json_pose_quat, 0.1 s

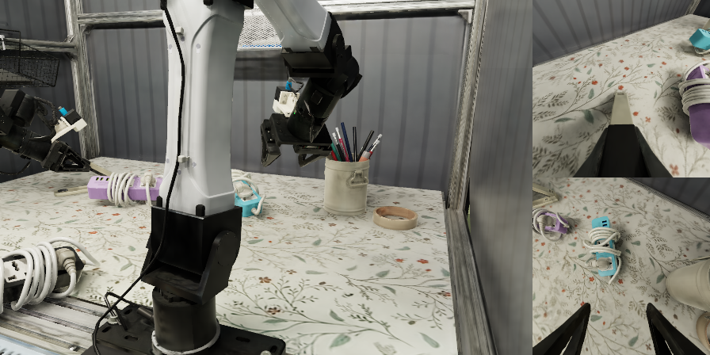R 393 -277 132, 42 50 -76, 68 -73 -10, 69. L 425 261 64, 70 -48 -53, -57 -82 0, 29. Camera -300 -512 298, 90 35 -26, 36 -93 0
{"right": {"position": [0.393, -0.277, 0.132], "rotation": [0.169, -0.879, -0.327, -0.304], "gripper": 0.069}, "left": {"position": [0.425, 0.261, 0.064], "rotation": [0.146, 0.835, -0.258, 0.465], "gripper": 0.029}}

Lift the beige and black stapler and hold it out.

{"right": {"position": [0.393, -0.279, 0.132], "rotation": [0.171, -0.880, -0.319, -0.306], "gripper": 0.070}, "left": {"position": [0.419, 0.266, 0.048], "rotation": [0.133, 0.833, -0.250, 0.475], "gripper": 0.068}}
